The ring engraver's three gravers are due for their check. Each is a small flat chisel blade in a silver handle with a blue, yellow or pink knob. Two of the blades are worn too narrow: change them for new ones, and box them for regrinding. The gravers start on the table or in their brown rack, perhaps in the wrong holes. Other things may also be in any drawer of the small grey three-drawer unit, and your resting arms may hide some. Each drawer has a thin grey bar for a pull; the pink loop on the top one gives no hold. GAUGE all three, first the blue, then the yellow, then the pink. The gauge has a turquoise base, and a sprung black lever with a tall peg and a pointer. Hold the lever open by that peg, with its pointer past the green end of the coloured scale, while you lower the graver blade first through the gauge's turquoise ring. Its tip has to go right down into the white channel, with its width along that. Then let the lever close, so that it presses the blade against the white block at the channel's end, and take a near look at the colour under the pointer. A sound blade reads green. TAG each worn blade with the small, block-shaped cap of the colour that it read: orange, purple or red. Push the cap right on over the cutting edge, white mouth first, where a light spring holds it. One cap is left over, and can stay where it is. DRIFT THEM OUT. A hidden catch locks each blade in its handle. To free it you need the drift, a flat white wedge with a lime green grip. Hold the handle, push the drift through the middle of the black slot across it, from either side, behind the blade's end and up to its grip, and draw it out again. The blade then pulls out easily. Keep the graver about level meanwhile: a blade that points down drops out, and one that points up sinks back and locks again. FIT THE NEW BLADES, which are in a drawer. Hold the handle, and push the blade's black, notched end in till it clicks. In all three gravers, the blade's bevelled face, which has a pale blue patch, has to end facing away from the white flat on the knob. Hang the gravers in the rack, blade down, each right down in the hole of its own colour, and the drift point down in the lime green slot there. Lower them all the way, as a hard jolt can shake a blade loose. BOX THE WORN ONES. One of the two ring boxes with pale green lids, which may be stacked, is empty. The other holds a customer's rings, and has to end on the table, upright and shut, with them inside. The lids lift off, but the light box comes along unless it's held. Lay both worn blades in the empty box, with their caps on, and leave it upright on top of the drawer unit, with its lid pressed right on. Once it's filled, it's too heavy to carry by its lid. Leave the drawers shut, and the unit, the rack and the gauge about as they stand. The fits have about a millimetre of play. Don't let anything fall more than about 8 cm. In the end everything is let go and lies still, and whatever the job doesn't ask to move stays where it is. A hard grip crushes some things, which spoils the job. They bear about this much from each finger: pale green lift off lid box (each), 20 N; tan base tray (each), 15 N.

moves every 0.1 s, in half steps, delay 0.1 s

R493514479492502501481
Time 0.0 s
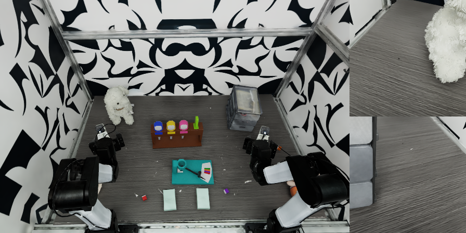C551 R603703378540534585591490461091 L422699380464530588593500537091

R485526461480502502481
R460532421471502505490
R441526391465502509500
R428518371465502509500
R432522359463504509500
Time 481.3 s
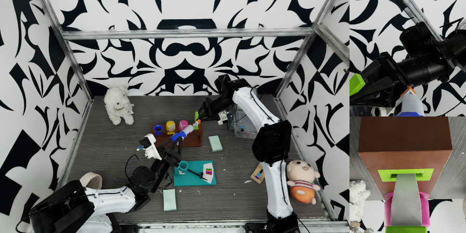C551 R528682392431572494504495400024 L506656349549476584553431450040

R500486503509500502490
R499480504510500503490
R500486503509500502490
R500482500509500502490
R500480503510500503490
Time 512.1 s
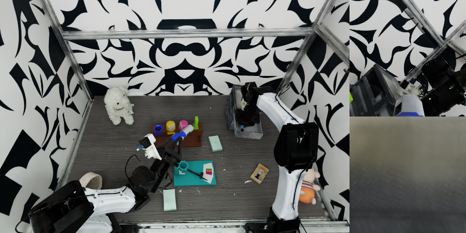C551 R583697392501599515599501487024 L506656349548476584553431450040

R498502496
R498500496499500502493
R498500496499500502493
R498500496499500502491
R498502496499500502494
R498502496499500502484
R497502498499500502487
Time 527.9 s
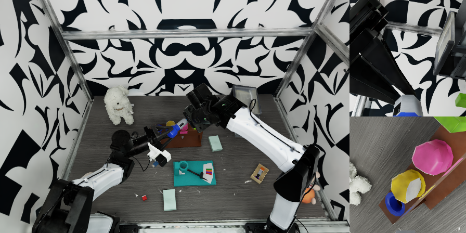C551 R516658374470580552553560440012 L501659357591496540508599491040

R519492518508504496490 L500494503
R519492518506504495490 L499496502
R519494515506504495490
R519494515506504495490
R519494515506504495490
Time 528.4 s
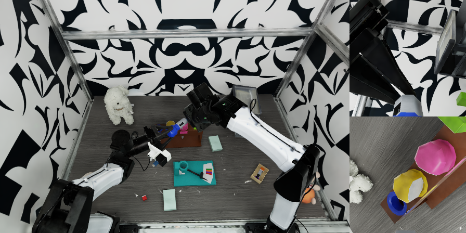C551 R516658374469579552553560441012 L501658358591496541509599492040

R520494513505506496490
R515496509504506495490
R515496507502504497490
R515496507502504497490
R514496505502504497490
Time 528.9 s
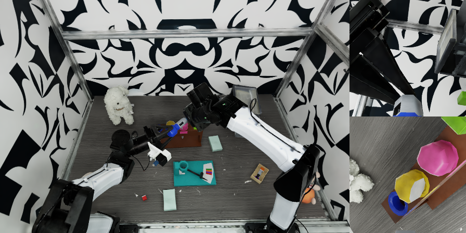C551 R515658375468579553554561442012 L501658358591496541509599492040

R512496504502504497490
R512496504
R512496504
R512498504
R510496503
R510498503
R510498503
R509496505
R509498505
R509498505
R509496505
R508498503
R506498502
R501500498
R498500496
R495500494
R493500492
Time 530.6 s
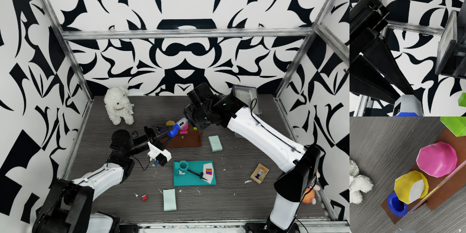C551 R516657375469579553554561442012 L501658358591495540509599492040

R492500494
R492500494
R492500494499502502514
R492500494
R492500494498500503517
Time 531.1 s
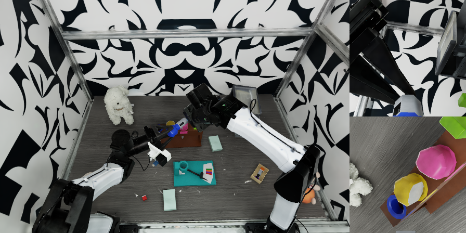C551 R517657375472578556555560442018 L501658358591496541509599492040

R483504489495496506506 L505498496
R478508486492494507500 L506498495
R482508484491494505500 L506498495
R491498475490494503500 L505498496
R501488470492494501500 L502498497
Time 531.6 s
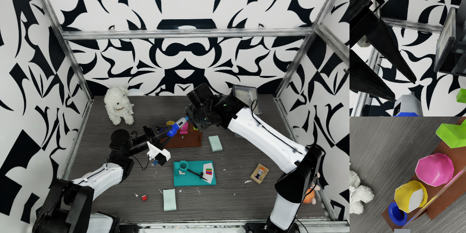C551 R518656375474578556553560441029 L500659359591496541508599491040

R506468459494494501500 L502498497
R512450449496494502500 L502498497
R508440451498494503500
R504440455499494504500
R501464470
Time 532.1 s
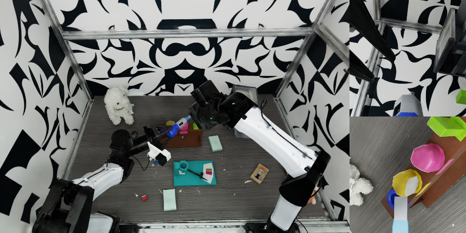C551 R520648369473579556553560441029 L501659358591496541508599491040

R499490479497496500500
R495506486
R493508489
R492508491
R492508491
R492506491
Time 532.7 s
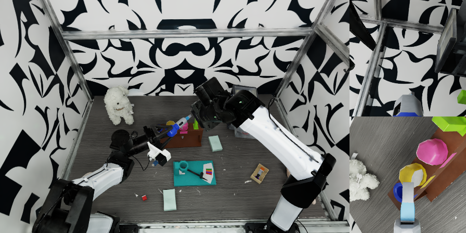C551 R521644367472578556553561441029 L501658358591495541509599492040

R495506494
R495506496
R498506499
R498506499
R498504499
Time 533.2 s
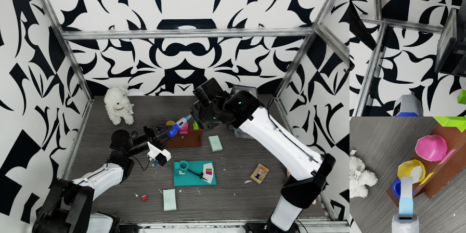C551 R520645366471578555553561441029 L501658358591495541509599492040

hold
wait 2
L494514508479496504490
L491528515458490505490
L479530527428480508490
L473520535410470508490
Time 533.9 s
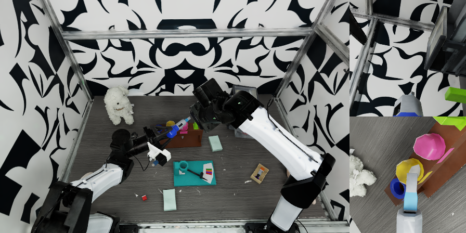C551 R520645366471579554554560441029 L500661359590502543507598482040

L464502540403464508490
L459502536399458510490
L454512533393456513490
L451518528392454515490
L450520525392452518490
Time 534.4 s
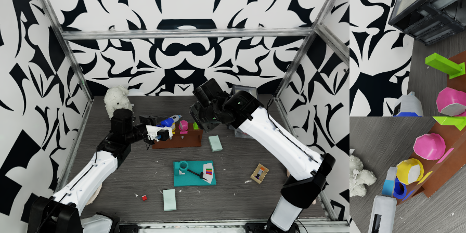C551 R520645366471579554554560441029 L495655367578530554512579439040

L448528518393452521490
L446526514395450525490
L447520509399450525490
L449524506405452528490
L450532502411454530490
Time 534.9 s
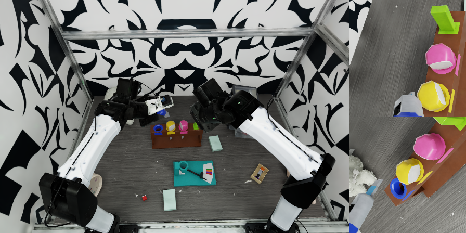C551 R520645366471579554554560441029 L489651378557566549527541413040

L457550500418460527490
L463560499426464526490
L474562500442474519490
L485554503457482512490
L491546495468490508490
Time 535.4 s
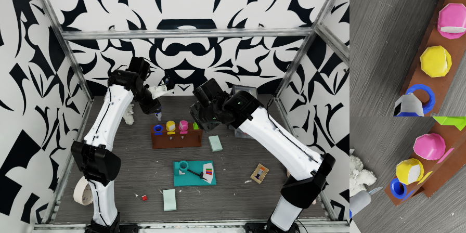C551 R520645366471579554554560441029 L485656386536588532543515411040

L496540492475494506490
L497532488480498502490
L500526487482498501490
L501518488486500499490
L501514488488500499490
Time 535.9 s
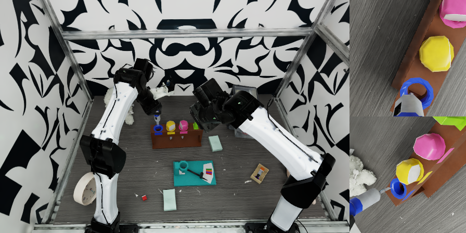C551 R520645366471579554554560441029 L484662388532591525545509411040

L500512487488500499490
L500510487488500499490
L500510487488500499490
L500510487488500499490
L501510488490500497490
L502506491491500498490
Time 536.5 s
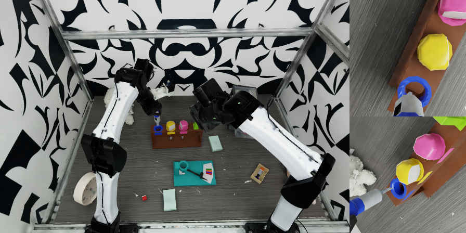C551 R520645366471579554554560441029 L484663387531592523545507411040

L502502494
hold
hold
hold
hold
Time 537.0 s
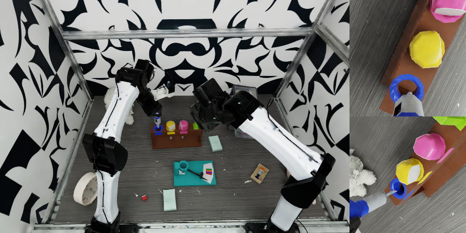C551 R520645366471579554554560441029 L485663386532593520545503411040

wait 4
L498502503
L495504504502498501490
L494506505
L492508507
L495512506
L498516506
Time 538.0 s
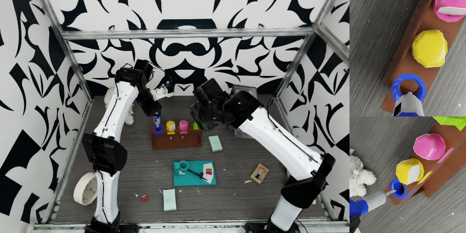C551 R520645366471579554554560441029 L484664387532593520546503411040

L500514503
L500512503
L500508503
L502504501
L501500498
